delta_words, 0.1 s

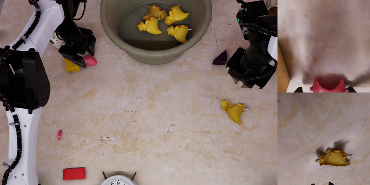R 246 734 335, 0 100 -2, 77 -1 -63, 16. L -201 831 471, 22 96 -16, 46 4 89, 50. Camera 850, -4 92 39, 100 4 0

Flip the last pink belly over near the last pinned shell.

R right 0 close 1 L right 2 away 2 tipaway 2 open 1
